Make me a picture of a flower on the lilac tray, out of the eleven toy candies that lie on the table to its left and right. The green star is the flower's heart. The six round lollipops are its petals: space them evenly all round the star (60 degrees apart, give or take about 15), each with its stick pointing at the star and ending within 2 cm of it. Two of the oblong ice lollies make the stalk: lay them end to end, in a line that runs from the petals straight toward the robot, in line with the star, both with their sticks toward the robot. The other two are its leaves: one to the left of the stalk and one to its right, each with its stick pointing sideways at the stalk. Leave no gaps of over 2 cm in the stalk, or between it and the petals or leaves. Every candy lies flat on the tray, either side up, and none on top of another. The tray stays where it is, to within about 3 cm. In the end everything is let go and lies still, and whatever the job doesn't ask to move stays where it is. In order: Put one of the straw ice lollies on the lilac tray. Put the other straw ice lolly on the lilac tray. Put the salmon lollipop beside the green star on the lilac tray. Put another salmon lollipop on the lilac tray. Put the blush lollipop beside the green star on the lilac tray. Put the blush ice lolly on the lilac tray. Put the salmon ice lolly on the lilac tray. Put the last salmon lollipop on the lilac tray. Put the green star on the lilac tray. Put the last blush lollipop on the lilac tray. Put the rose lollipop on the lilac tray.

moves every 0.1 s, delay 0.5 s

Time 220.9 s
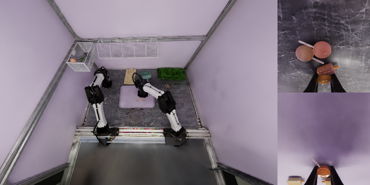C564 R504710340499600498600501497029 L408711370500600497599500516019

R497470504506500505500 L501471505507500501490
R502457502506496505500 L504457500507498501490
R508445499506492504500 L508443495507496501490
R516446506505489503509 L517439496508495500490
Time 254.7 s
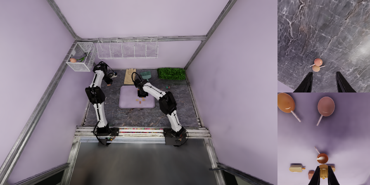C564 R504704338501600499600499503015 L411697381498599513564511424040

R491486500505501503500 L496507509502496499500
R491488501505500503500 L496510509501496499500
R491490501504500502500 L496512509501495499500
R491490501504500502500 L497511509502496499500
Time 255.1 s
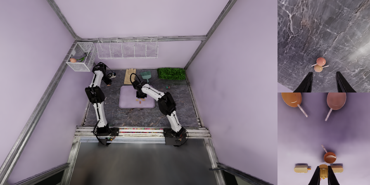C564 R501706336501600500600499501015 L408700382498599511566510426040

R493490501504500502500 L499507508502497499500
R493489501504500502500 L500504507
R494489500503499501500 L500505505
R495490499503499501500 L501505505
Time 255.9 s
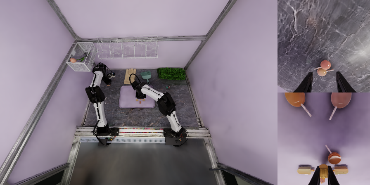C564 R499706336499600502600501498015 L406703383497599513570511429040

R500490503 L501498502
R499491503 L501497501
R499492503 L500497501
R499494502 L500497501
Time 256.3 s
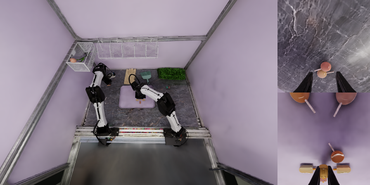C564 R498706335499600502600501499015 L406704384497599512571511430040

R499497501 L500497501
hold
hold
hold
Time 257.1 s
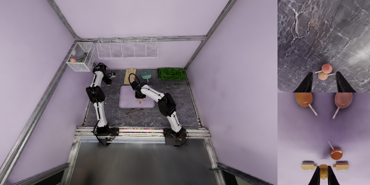C564 R498704335499600504600501499015 L406704385498599513571511430040

R502520498496500497500 L501521493495498499500
R503523496496500496500 L501522492494499499500
R503525496495500496500 L501519493495499500500
R504526496495500496500 L501518493495500500500
R504527495495500495500 L501517493495500500500
R504526495495500496500 L501517493495500500500
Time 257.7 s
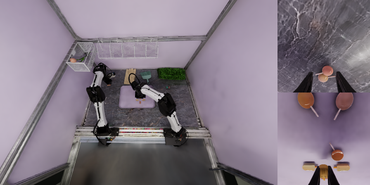C564 R498704336498600505600502499015 L406706385498599513573510433040

R504526495495500496500 L501517493495500500500
R504526495495500496500 L501517493496500500500
R505527495495500495500 L501517494496500500500
R505527495495500495500 L501519492495500500500
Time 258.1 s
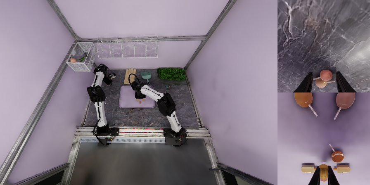C564 R498705336499600504600501499015 L406709385498599511574508433040

R504525495495500496500 L501519492495500500500
R504522496496500496500 L501519492495500500500
R503520496496500497500 L501519492495500500500
R503520496496500497500 L501519492495500500500
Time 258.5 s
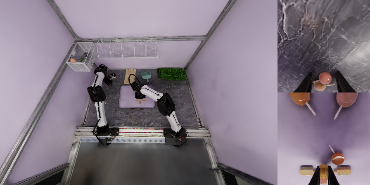C564 R498707335500600503600500499015 L406710384499600509574507433040

R503520496496500497500 L501519492495500500500
R503520497497500497500 L501519492495500500500
R503517497497500497500 L501519492495500500500
R503515496497500497500 L501519492495500500500
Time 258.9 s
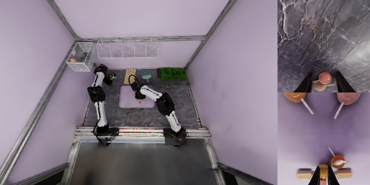C564 R498709335501600502600499499015 L406710384499600509574507433040

R504515496497500497500 L501519492495500500500
R504515496497500498500 L501519492495500500500
R504515496497500498500 L501519492495500500500
R502508497498500499500 L501519492495500500484
R501500499500500500500 L501519492495500500484
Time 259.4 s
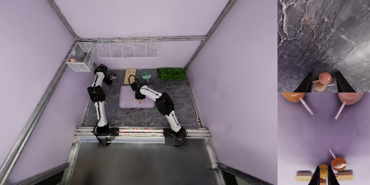C564 R498710335502600501600498499015 L406710384499600509574507433040

R501501499500500500514 L501519492495500500479
R501501499500500500514 L500518493495500501487
R500501499500500501509 L499518494496500501492
R500501498 L499518494496500501492
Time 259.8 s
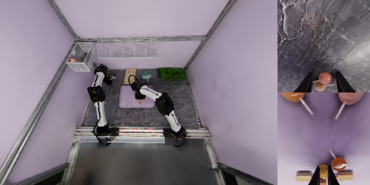C564 R498710335502600501600498499015 L406710384499600509574507433036

R501501497 L499518494496500501492
R502501497 L499518494496500501490
R500486499501500502500 L498494499501500502490
R497471501504500505500 L497470504506500503490
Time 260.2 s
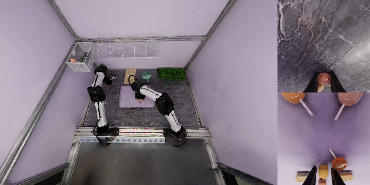C564 R498710336502600502600498499028 L406710384500600509574506433020

R503458499504496505500 L501456499506505503490
R508445498504491504500 L505443493506510503490
R516446505504488503514 L516440492506515503490
R523456511503485502514 L526443492505519503490
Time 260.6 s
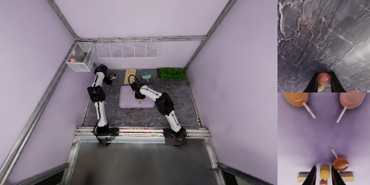C564 R498710336501600503600499499029 L406710384500600509574506433020

R528470519502484500507 L536456492504521503490
R530477523501484500500 L545470491501523502490
R528479523502483500500 L547477489500524502490
R525479523502481501500 L544477491502523502490
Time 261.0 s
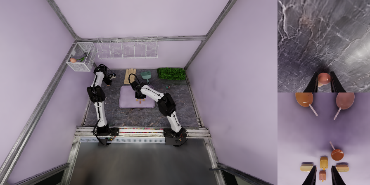C564 R499703335499600505600501503032 L406706383499599510572507431020

R524481521502481500500 L542475489503523501490
R524482522502481501500 L541472491504522501490
R525485521502481500500 L542470493506522500490
R527487520501481500500 L543471493506523499490
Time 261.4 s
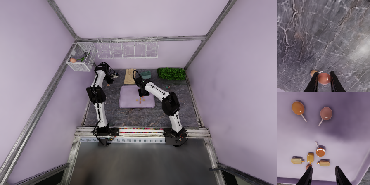C564 R508698341499600505599500514042 L416699382500599512558509419020

R527488520501481500500 L543473490505523499490
R527489520501481500500 L543474489505523499490
R528492518501481500500 L543474487505523498490
R528494517500481500500 L543474486505523498490
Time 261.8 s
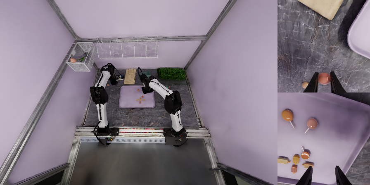C564 R516696347499600505596499529042 L429700377501600508540506409020

R528495516500481499500 L543474485506522498490
R528495516500481499500 L542474484506522498490
R529495515499481499500 L542474482505523497490
R530496514499481499500 L541474482505523497490
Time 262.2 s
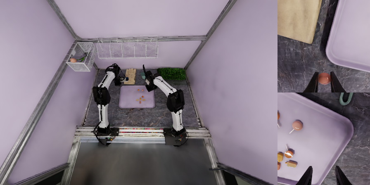C564 R526694354500600506591498542042 L441699374503600507521506402020

R531497513499481500500 L540475481505523497490
R531497511499481500500 L539476478505523497490
R530497511499480500500 L539476477505523496490
R530497511499480500500 L538476476504522496490
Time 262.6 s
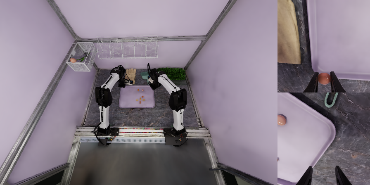C564 R536693359500600507583496555042 L453699368504600506501506400020

R530499511499481500500 L538477476504522496490
R531501510499481500500 L537479475504522496490
R531503510499481500500 L536483473504523496490
R531505510499481500500 L536485473504523496490
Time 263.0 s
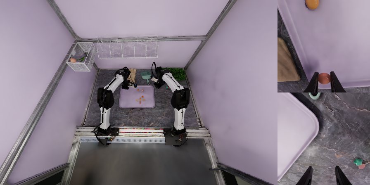C564 R547693363501600506574495567042 L465699362506600505480506402020

R530506511499481500500 L536487474504523496490
R529507511500481500500 L534488477504522495490
R519505509500485501500 L525485483504517495490
R516505509500486501500 L521485487504516495490
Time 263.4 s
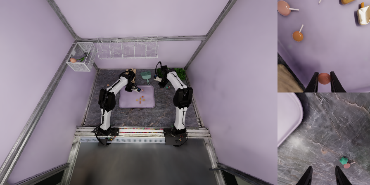C564 R558694366501600506563495577042 L475699354507600503461505408020

R514506510501486501500 L518485489505515495490
R513505510501487501500 L518485489505515495490
R511506508501487501500 L517486489504516496490
R510505508501488502500 L516485492504516496490
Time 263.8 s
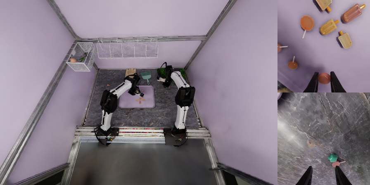C564 R568697368502600504551496586042 L485702346508600500443505418020

R508504508501489502500 L514485494504515496490
R505503507501491502500 L511486495503513496490
R502503507501491502500 L510489495503513496490
R501504507501491502500 L509491495503514497490
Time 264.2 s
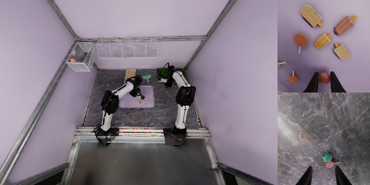C564 R573700370502600503541496591042 L488705343509600500434506425020

R501505508501490502500 L509494494502515497490
R501504507501491502500 L509493494502514498490
R501501506502494502500 L508493494501510498490
R500498505502496502500 L507493493501507498490
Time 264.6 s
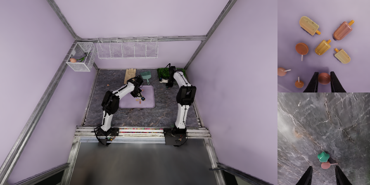C564 R576703371502600503533496594042 L491705343510599501427508433020

R500498504501497502500 L506493493500506498490
R500498502500498502500 L505493493500505498490
R500498502 L505492493500504498490
R500498502 L504492494500503499490
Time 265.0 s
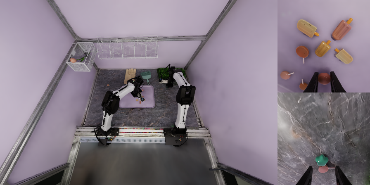C564 R576705371502600503526496596042 L492705343511599502421510440020

L503491496
R499500498 L502491498
R498501497 L500491500
R498501498 L499492500
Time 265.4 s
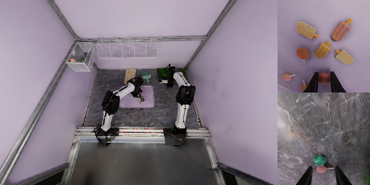C564 R576705372502600505524495597042 L492706343512599502419511443020

R499500499 L499495500
L499498500
hold
hold
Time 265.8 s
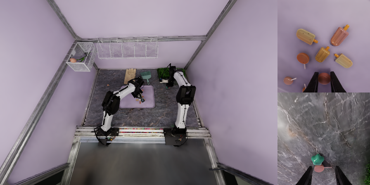C564 R576704373501600505523495597042 L493705341512599501417511445020

hold
hold
R496505498499500500500 L501505500499500500490
R493510496497499500500 L501510498498500501490
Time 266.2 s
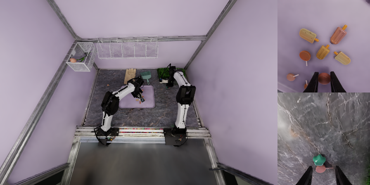C564 R576704373500600504523496597042 L493704341513599502417512445020

R493515494496500500500 L502514497
R493518493495500500500 L502518497497501502490
R493516493495500500500 L501521496496501502490
R494514494496500500500 L500524496496500503490
R495511494496500500500 L500525496495500503490
R496509495497500500500 L500525496496500503490
R496509495497500500500 L499523496496500503490
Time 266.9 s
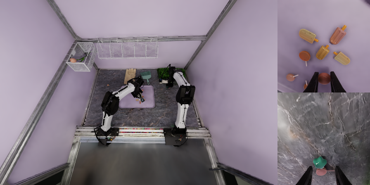C564 R576707372500600502523498597042 L493704341513599502417512445020

R496511494497500500500 L500522497496500503490
R496514493496500500500 L499523496496500503490
R496516493495500500500 L499524496496500503490
R496518492495500500500 L499522496496500503490
